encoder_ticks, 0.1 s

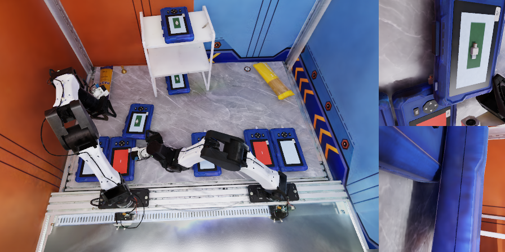R joints 72 138 79 34 38 -68, 276 216 33, 81 49 -33, 33 9 94, 53. L joints 23 114 98 -87 24 26, 326 371 137, -4 -44 -90, 2 -90 44, 42. Camera -179 48 912, 50 -2 -87, -4 -100 0
2872,3620,2941,2440,2486,1275,53,2306,3343,3163,1055,2317,2342,42

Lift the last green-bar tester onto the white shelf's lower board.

2867,3626,2947,2493,2482,1231,40,2306,3343,3163,1055,2317,2342,41
